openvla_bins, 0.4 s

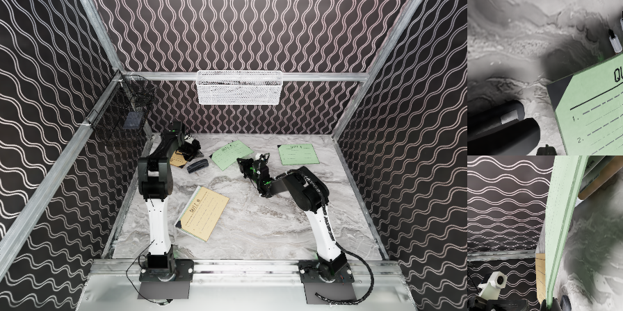R 28 23 1015, -55 -51 66, 15 72 68, 3. L -168 -3 1021, 52 29 80, 74 -63 -25, 0. Camera 879, 0 -63 -78

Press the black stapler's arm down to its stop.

128 127 128 128 128 128 0 126 128 128 128 127 128 0
